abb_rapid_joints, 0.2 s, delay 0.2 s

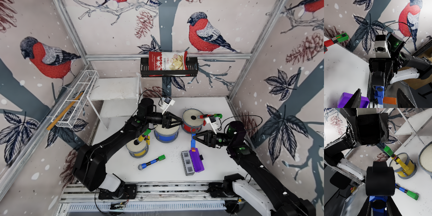R joints 11 49 30 6 -70 34, 193 -110 281, 15 99 -8, 67 -16 -72, 21. L joints -32 85 65 10 63 -31, 252 -34 338, -10 -99 -9, -76 1 66, 48. Camera -124 59 879, 65 -1 -76, -1 -100 0
T_ROB_R: MoveAbsJ [10.6,48.7,30.5,6.1,-70.2,34.2], vmax, fine, tool0;
T_ROB_R: g_MoveTo 20.7;
T_ROB_L: MoveAbsJ [-32.4,84.6,64.6,9.7,63.3,-31.2], vmax, fine, tool0;
T_ROB_L: g_MoveTo 47.6;

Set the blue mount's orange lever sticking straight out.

T_ROB_R: MoveAbsJ [10.6,48.7,30.5,6.2,-70.2,34.2], vmax, fine, tool0;
T_ROB_R: g_MoveTo 0.0;
T_ROB_L: MoveAbsJ [-33.0,91.2,67.1,4.7,74.1,-29.4], vmax, fine, tool0;
T_ROB_L: g_MoveTo 47.7;
